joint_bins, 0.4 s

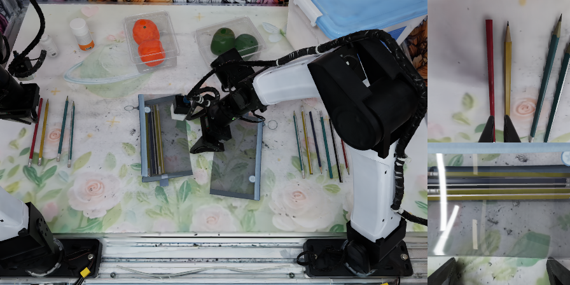R joints 36 119 66 -13 -39 -54, 287 28 14, -9 69 -72, 99 14 0, 90. L joints 19 104 66 -52 2 14, 303 402 47, 3 -2 -100, 8 -100 3, 11. Camera -119 -8 704, 48 -2 -88, 0 -100 2

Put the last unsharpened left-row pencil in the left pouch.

128 128 128 128 128 128 243 127 128 129 126 129 126 28
